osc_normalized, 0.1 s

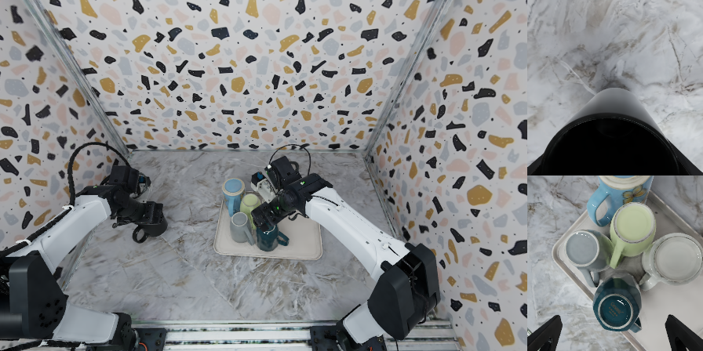R 306 -84 170, 26 34 -90, 65 -75 -10, 94. L 334 310 102, 32 1 -95, 1 -100 0, 80. Camera -59 -55 792, 64 -2 -77, -1 -100 2

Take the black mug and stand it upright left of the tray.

[-0.003, 0.007, -0.004, -0.020, 0.000, 0.020, -1.00, 0.000, 0.000, 0.000, 0.000, 0.000, 0.000, 0.19]
